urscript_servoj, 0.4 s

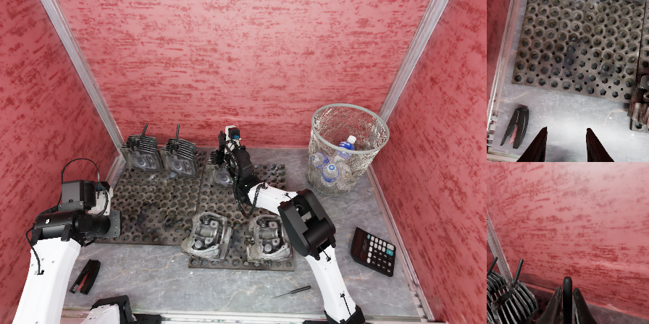R joints 37 130 93 44 14 7, 549 58 252, 91 39 12, 40 -90 -14, 8. L joints 12 54 60 -66 1 2, 218 344 206, 48 8 -87, 16 -99 0, 36. Camera -134 -41 882, 67 2 -74, 3 -100 0
servoj([0.6478, 2.2709, 1.6243, 0.7766, 0.2359, 0.1306]) # right
rq_move(231) # right
servoj([0.2084, 0.9405, 1.0393, -1.1511, 0.0253, 0.0269]) # left
rq_move(154) # left

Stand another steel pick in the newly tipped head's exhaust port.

servoj([0.6630, 2.2916, 1.5819, 0.8097, 0.2416, 0.1205]) # right
rq_move(255) # right
rq_move(152) # left
